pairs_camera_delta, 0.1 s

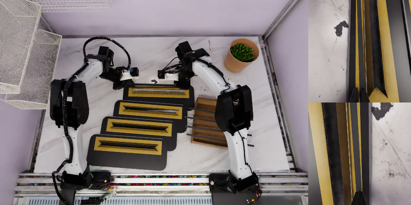R 108 -84 918, -25 33 91, 5 -93 36, 0. L -105 -88 925, 67 29 68, -4 93 -36, 0. Camera 863, 0 -34 -94

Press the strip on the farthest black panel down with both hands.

R: position x=-1 y=+0 z=+1 rotation rx=+0.2 ry=-0.1 rz=+0.0 | L: position x=+0 y=+1 z=-1 rotation rx=+0.2 ry=-0.2 rz=+0.1
